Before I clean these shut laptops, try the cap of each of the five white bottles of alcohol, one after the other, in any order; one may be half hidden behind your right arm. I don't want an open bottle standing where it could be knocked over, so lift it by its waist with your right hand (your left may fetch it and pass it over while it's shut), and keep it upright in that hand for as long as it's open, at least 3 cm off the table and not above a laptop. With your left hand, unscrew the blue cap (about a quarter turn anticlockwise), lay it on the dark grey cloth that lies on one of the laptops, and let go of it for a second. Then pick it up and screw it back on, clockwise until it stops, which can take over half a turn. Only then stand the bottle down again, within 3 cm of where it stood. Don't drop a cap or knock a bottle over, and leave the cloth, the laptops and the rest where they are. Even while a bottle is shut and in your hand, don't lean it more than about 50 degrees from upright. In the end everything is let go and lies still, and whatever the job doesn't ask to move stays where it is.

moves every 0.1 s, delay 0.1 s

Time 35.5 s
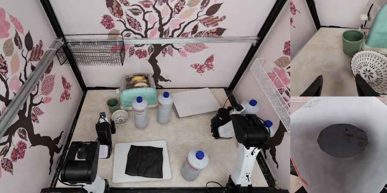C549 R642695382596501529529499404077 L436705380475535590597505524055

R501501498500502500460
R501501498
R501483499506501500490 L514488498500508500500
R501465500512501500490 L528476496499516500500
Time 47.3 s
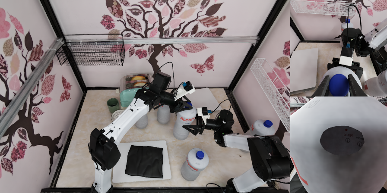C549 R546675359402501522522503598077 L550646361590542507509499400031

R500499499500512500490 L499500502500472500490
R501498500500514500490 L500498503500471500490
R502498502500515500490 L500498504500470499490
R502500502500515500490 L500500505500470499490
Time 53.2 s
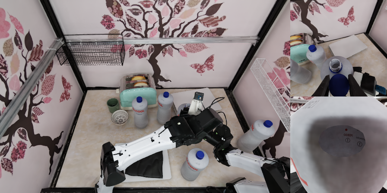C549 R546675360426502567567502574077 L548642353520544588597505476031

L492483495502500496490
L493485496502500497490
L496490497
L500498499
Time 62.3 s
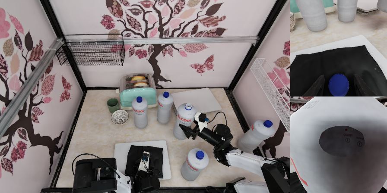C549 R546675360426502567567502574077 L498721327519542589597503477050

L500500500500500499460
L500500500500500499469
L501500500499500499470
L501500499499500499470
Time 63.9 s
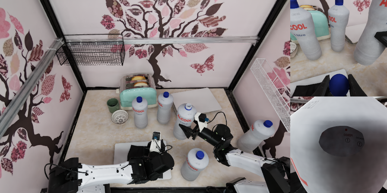C549 R546675360426502567567502574077 L515677338520537591598495481031

L524459519496503510490
L525459519496503509490
L526458520496503509490
L526457520496504508490
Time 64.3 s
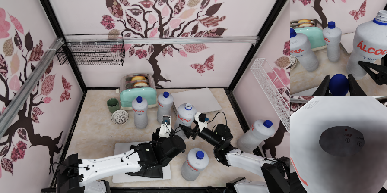C549 R546675360426502567567502574077 L524659345520538590598496480031

L525457520496504508490
L525458520497504508490
L527462520497504508490
L528466521497504508490
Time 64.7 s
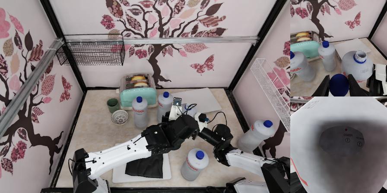C549 R546675360426502567567502574077 L534638352521537590598496479031

L531483522496504508490
L534498522496504508490
L528512517495504509490
L524525513495503508490
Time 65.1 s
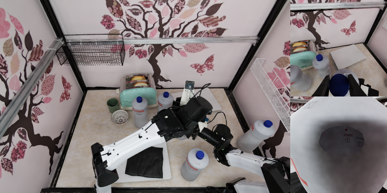C549 R546675360426502567567502574077 L544630359522537590597497477031

L518529510496502507490
L515527509497502504490
L512525508498502503490
L509525507
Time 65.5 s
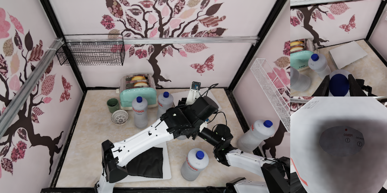C549 R546675360426502567567502574077 L547635361521541589597502477031

L508525506
L506517504
L505509503
L503509502
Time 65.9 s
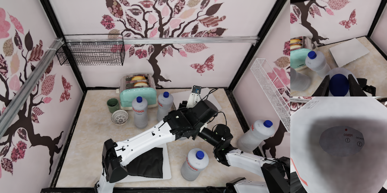C549 R546676360426503567567502574077 L549642362520542589597503476031

L501510502
R500497500 L501511500
R500496500 L502511499
R500496500 L503510498498502500490
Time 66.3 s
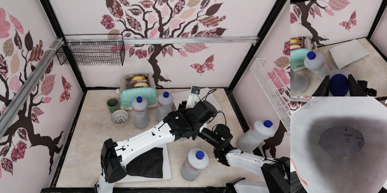C549 R546676360426504567567502574077 L548643363519540590597502478031

R500496500 L503509497497503500490
R500497500 L503506498498503500490
R500498500 L502505498
L502504497
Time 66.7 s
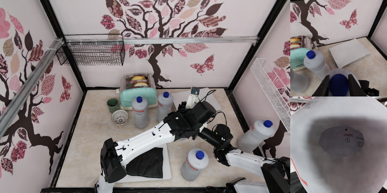C549 R546676360426503567567502574077 L549644363519541589597503477031

L502504497
L502504497
L502504498
L501504499
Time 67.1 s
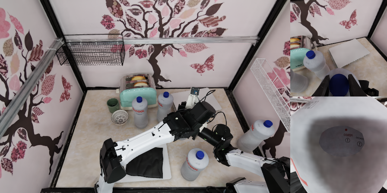C549 R546676360426503567567502574077 L548644363520541589597502477031

L501504499
L501503499
L501504499
L501503499
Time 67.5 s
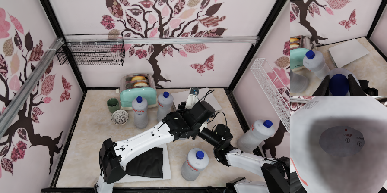C549 R546676360426503567567502574077 L548644363521541589597502476031

L501503499
L501503499
L501503499
L501503499
L501503499
L501503499
L501503499
L501503499
L501502499
L501502500
R500499500500497500490 L502503499499508500490
R500499500500493500490 L502503499499516500490
R499498499500490500490 L503503499499523500490
R499494499502489501490 L506500498500527499490
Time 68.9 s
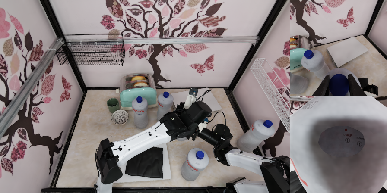C549 R545678359422505562562503578077 L548647363529544585594502466031

R500490502503490502490 L508496498502529499490
R500488503503489502490 L508494498503529498490
R500487503503489502490 L508493498503530498490
R500488502503489501490 L507493498503530499490
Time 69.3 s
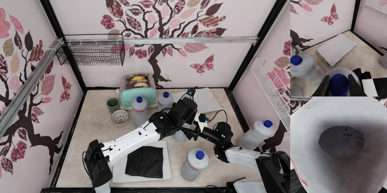C549 R545678359416504554554504584077 L549648362552545573581500442031

R499490500502488501490 L506494497503530499490
R498492499501488501490 L505494496503530499490
R498493498501487501490 L504495495503530500490
R498494498501487501490 L504495494502530500490
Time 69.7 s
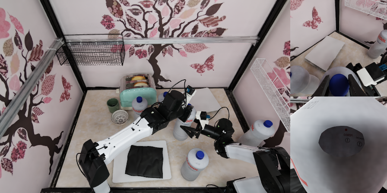C549 R546677360411503546546503589077 L550647363571544555562499421031

R498495497501486500490 L503495494502529500490
R499495497500486500490 L504495495502529500490
R500498498499487500490 L504497497502529500490
R500502497497487499490 L504501498501529501490
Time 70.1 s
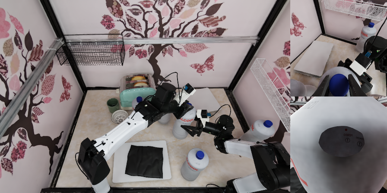C549 R545674360406500535535500594077 L550644361584542534537500407031

R499504495496487499490 L503503497500530501490
R499504494496486499490 L502503495500530500490
R498505493496485499490 L501503494499530500490
R498505492496484499490 L500504494499530500490
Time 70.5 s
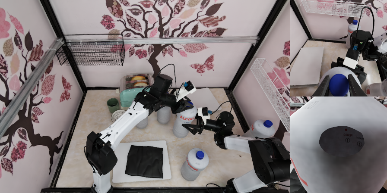C549 R546674361404499527527500596077 L551644362590542510511501401031

R498505492496487499490 L499504493499522500490
R498506490496489499490 L498505492498514500490
R497506487497490499490 L497505490498509500490
R497505486496490498490 L498503490498509499490
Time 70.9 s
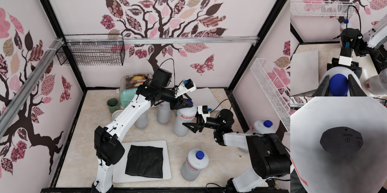C549 R546674363403499525525500597077 L551644363590543500499501400031

R497506486496490498490 L499503490498508499490
R497507486495490498490 L499504490497508499490
R497507485494490499490 L499504491497507499490
R497506485494490499490 L500504491497506499490
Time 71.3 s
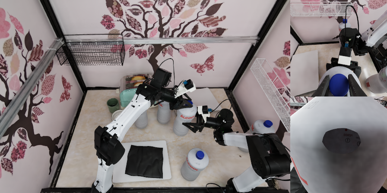C549 R546674362403499524524498597077 L550644363590543497496502400031

R498505486494491499490 L500502493498505499490
R498504487495492499490 L500501495498503499490
R498503489496493500490 L501500496499503499490
R499500493497495500490 L503497498
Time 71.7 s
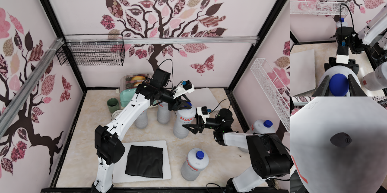C549 R546676360402501518518502598077 L549646361590543493493497400031

R500498497 L504497499
L504497501
L503497503503499499490
R500499502 L503497503503499499490
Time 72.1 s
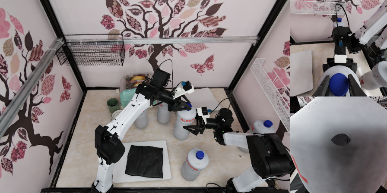C549 R546675359401501515515503599077 L549646360590543491491496400030

R500499502 L503497503503499499490
R500499502 L503497503503499499490
R500499502 L503498503
L503498503
L502499503
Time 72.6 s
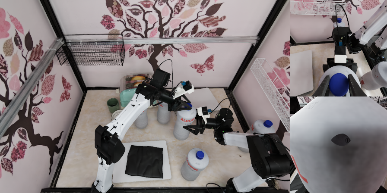C549 R546675359401501515515503599077 L549645360590542491491497400030

L502499503
L502499503
L502499503
L502499503
L502500503
L501500503
L501500503
L501500503
L501500503
L501500503
L501500502
L501500502
L501500502501498500525
L501500503501498500525
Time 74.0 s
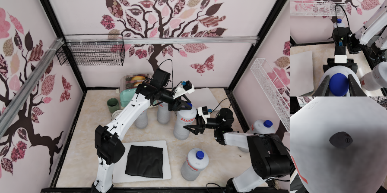C549 R546675359401501515515503599077 L550645360590542491491498400032

L501500502501498500522
R503504503 L493500506498497502500
R506506506499504500490 L488502510497495503500
R505506505499504500490 L487502510497495503500
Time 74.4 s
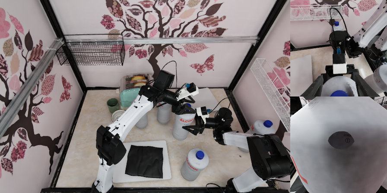C549 R544673357401500512512502599077 L553645359591540490488501401054

R504506505499504500490 L477495506497493502500
R503506504498503500490 L467488501497492501500
R502506502 L460481497498490501500
R508505506499507500490 L453478499500491500500
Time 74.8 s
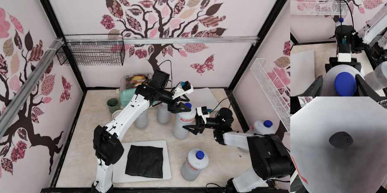C549 R545673358401500514514501599077 L545646362590543496496498400054

R513505510500513500490 L452478501501492499500
R514504512500515500490 L459484499501495499500
R517499515502520500490 L475490494
R520492517505523501490 L490491489
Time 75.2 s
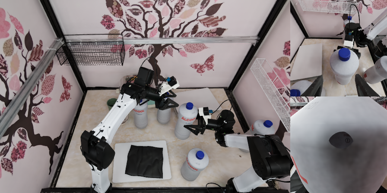C549 R549677362404502527527504596077 L532642366590543506507499400054

R524489518506525501490 L497491486500504498500
R527488520507527501490 L499490485500504498500
R528487521507528501490 L499490486500504498500
R529485521508528501490 L499489486500504498500
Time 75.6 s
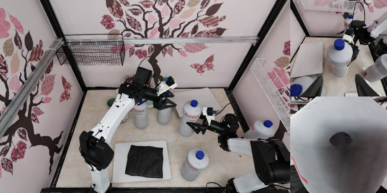C549 R556678367414502551551503586077 L532643366590544505507498400054

R530483521508528501490 L499489488501503498500
R532481521509529502490 L499490490501502498500
R533480520510529502490 L500492494
R534478519510529502490 L500498498
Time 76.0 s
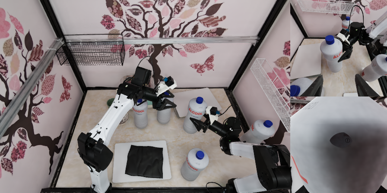C549 R564678372431503572572502569077 L531639363591542504504499400054

R535475518511529502490 L501503501
R536472516512530502490 L501505503
R537470515512530502490 L501505503
R538470514513530502490 L501505502
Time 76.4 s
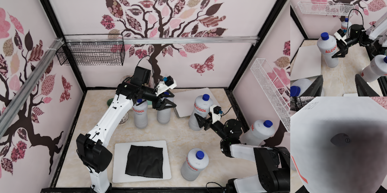C549 R575680378454504589589502546077 L531639362591542503504500400054

R537468513513529503490 L501505502
R536468511513529503490 L501504503
R536468510513529503490 L501503503
R537468510513529503490 L501502502
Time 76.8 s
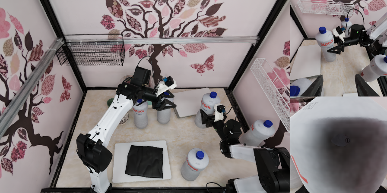C549 R585680382481504598598501519077 L531639362591542503504499400054

R537469510513530503490 L501502502
R538469511513530503490 L501502502
R537468511513530503490 L501502502
R538464511514530503490 L501502502
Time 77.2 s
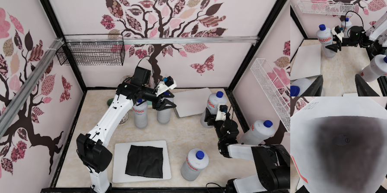C549 R595683385508507599600499492077 L531639362591542503504499400054

R538463509515530503490 L501502502
R537465507514530503490 L501501502
R537469506513530502490
R535471505512530502490
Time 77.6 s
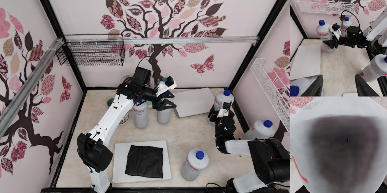C549 R606682387536506593593497464077 L531640363591542503504498400054

R534474505512530502490
R533476504511530502490
R531478504510530502490
R530480503509530501490
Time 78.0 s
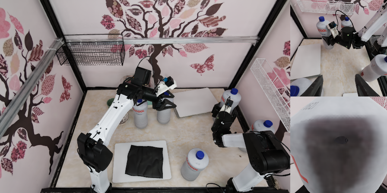C549 R616681390561504579579496439077 L531640363591542503504498400054

R531484500508530501490 L500498500
R533490497506529501490 L500498500
R537496490504530501490 L500498500
R540499485503530500490 L500498500
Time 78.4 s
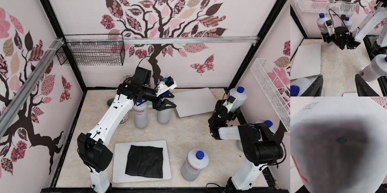C549 R625680391579502561561497421077 L531640363590542503504498400054

R542504479502529500490
R540507476502527500490
R531505480503522500490
R521507486504516500490
